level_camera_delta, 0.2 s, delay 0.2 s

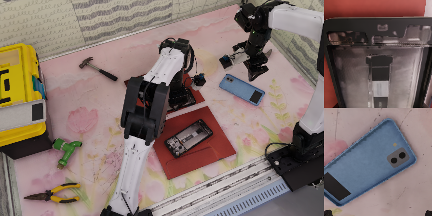R 307 749 621, 1 100 -1, -33 1 94, 90. L 40 809 524, -1 100 -3, 32 -3 -95, 73. Camera 837, 0 86 52, 100 0 0

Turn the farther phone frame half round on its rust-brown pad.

R500500500500500500501 L498476506503512499496
